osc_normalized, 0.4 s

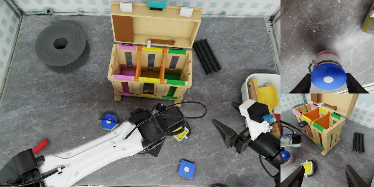R 251 -224 206, 71 57 -41, 63 -78 1, 72. L 190 -8 59, 0 1 -100, -44 -90 -1, 57. Camera 122 1 729, 33 2 -94, 3 -100 -1

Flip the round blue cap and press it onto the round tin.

[0.000, 0.000, 0.000, 0.000, 0.000, 0.000, -0.65, 0.003, -0.002, -0.002, 0.000, -0.004, 0.000, -0.14]
